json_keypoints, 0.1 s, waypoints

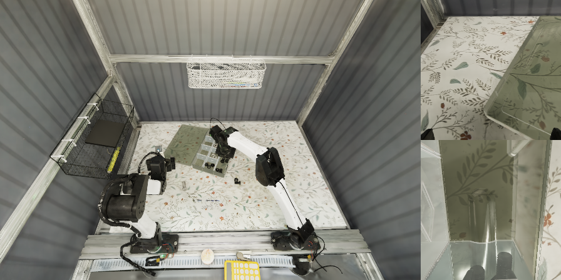R 436 -35 37, 20 -12 -97, -36 -93 4, 25. L 399 326 81, 89 19 -42, 16 -98 -9, 94. Camera -129 71 877, 63 -1 -77, -2 -100 0
{"right": {"points": [411.8, -20.8, 153.3, 444.4, -13.7, 35.8, 428.1, -55.8, 37.4]}, "left": {"points": [291.9, 304.1, 130.5, 408.1, 270.4, 75.6, 389.5, 382.4, 85.8]}}

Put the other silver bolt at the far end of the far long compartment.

{"right": {"points": [405.3, -20.5, 203.6, 441.4, -10.4, 87.2, 424.6, -53.8, 87.5]}, "left": {"points": [292.0, 304.3, 130.8, 408.3, 270.8, 76.0, 389.5, 382.7, 86.2]}}
